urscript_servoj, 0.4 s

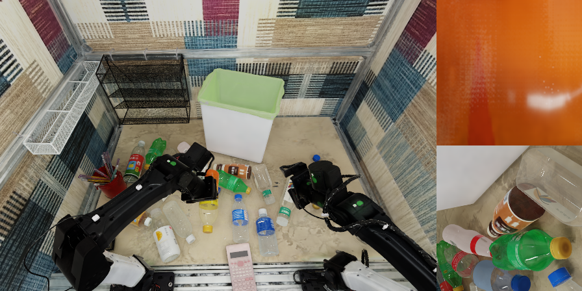R joints 29 49 44 -32 3 86, 261 -172 209, 71 33 -62, -51 -36 -78, 87. L joints -38 80 71 -61 10 -38, 225 88 176, 14 -35 -93, -6 -94 34, 53. Camera -119 49 868, 63 0 -78, -2 -100 -2
servoj([0.5103, 0.8601, 0.7683, -0.5509, 0.0554, 1.4928]) # right
rq_move(17) # right
servoj([-0.6690, 1.3997, 1.2374, -1.0571, 0.1812, -0.6706]) # left
rq_move(109) # left

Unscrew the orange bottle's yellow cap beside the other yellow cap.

servoj([0.6922, 0.8204, 0.6542, -0.3310, -0.0061, 1.7344]) # right
rq_move(15) # right
servoj([-0.5942, 1.3588, 1.1170, -0.8669, 0.2111, -1.0400]) # left
rq_move(128) # left
